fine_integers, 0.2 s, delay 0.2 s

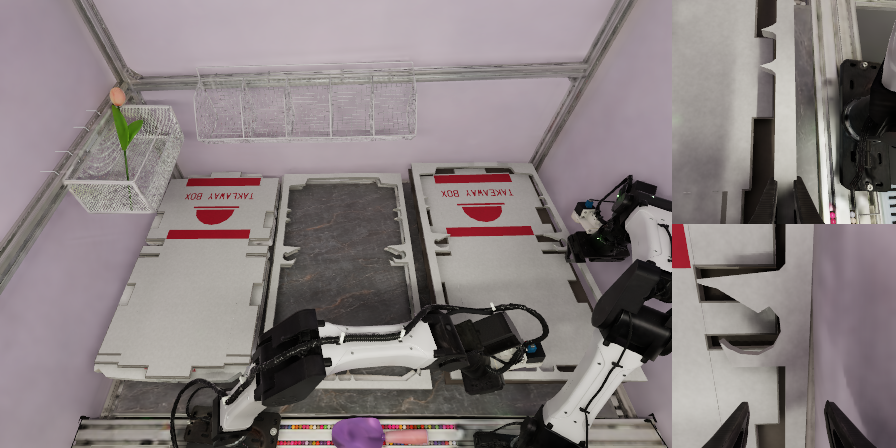R 426 -497 101, 18 0 -98, 8 -100 2, 54. L 123 -228 113, -1 -60 -80, -99 -8 7, 12. Camera -93 46 876, 60 8 -79, 9 -100 -3
42620,-49749,10135,31128,1334,2892,5430,12319,-22800,11282,19371,-17417,5678,1244

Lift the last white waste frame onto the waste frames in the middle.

42418,-49582,9408,31334,1400,2769,5474,12325,-22806,11288,19365,-17421,5683,0
